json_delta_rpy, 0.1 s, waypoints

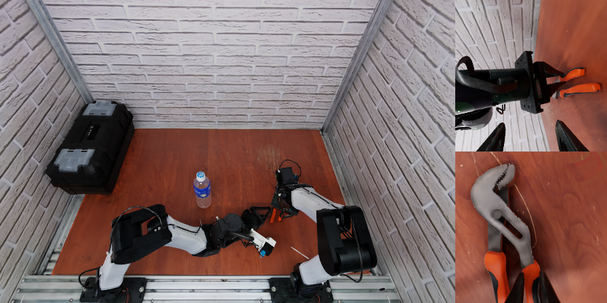R 294 -292 25, 30 -12 -95, -40 -92 -1, 17. L 218 -197 114, 53 -82 -20, -6 20 -98, 55. Camera -131 -51 893, 63 -1 -78, 0 -100 2

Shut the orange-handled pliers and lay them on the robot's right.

{"right": {"position": {"x": -4.4, "y": -0.6, "z": -3.8}, "rotation": {"roll": -0.8, "pitch": 0.6, "yaw": 0.3}, "grip": 0.03}, "left": {"position": {"x": -0.1, "y": 1.1, "z": 2.5}, "rotation": {"roll": -0.3, "pitch": -0.1, "yaw": 0.0}, "grip": 0.60}}
